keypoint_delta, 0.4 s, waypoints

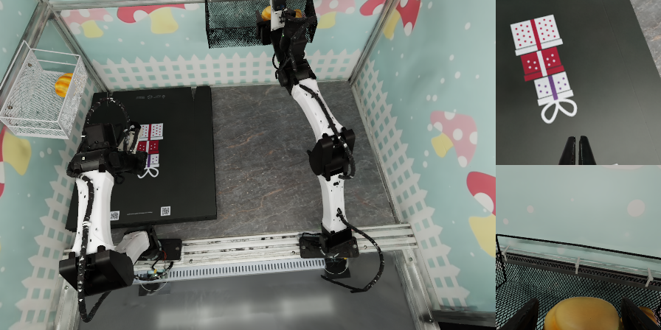R 77 516 797, -26 -17 95, 96 -13 24, 71. L -332 766 411, 12 85 52, 98 -1 -21, 0. Camera 965, 1 89 46, 100 -1 0

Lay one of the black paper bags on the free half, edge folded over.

R510465429498477496508478495 L500500500504500499496500501
